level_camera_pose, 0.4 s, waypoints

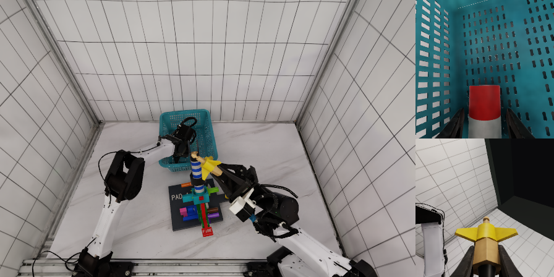R 29 482 299, -81 -55 21, 59 -77 26, 25. L -151 859 651, -18 81 56, 98 19 3, 46. Camera 886, 0 76 65, 100 0 0
R507620325419445521559423526025 L462715413482581556598519503046

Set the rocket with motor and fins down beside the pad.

R507621325419445521559423526014 L462714414483580557598518504047
